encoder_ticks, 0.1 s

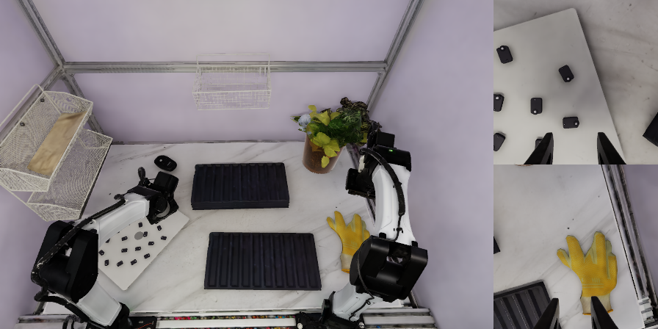R joints -19 92 94 -75 0 -1, 331 -410 212, 27 -9 -96, -30 -95 0, 28. L joints -20 96 62 -38 -19 -53, 356 232 65, 39 20 -90, 57 -82 6, 35. Camera -121 -55 905, 63 -2 -77, -2 -100 0
1832,3099,3119,1199,2044,2037,28,1819,3137,2755,1614,1837,1447,35

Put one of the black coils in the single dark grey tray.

1832,3099,3119,1199,2044,2037,27,1812,3163,2762,1632,1805,1399,34
